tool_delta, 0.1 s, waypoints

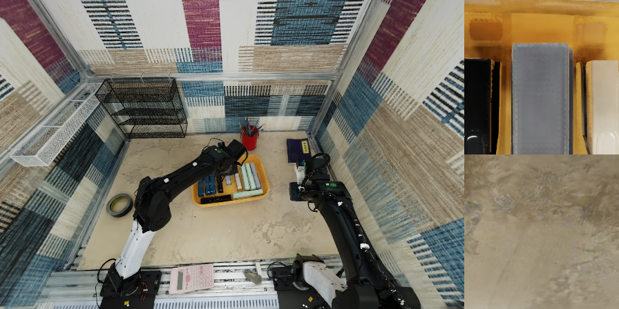R 249 644 328, 1 89 46, 100 -1 -1, 32. L -36 691 464, 1 89 45, 98 -9 15, 25. Camera 794, -1 78 63, 100 1 0

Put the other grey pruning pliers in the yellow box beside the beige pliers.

R503497498502503497499 L505510490497503497475
